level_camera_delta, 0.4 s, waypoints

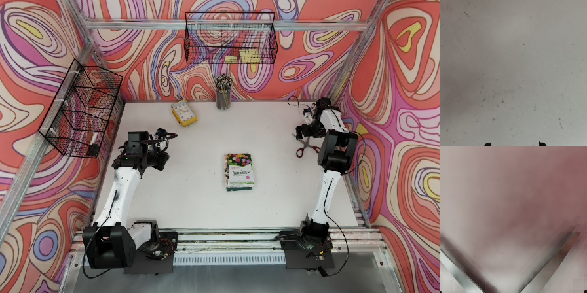R 437 959 679, -3 98 18, 99 0 13, 93. L -227 819 485, 26 78 58, 91 0 -41, 29. Camera 985, 0 84 54, 100 0 0

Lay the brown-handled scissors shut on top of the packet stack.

R496522503499499500501 L500500501500501500501
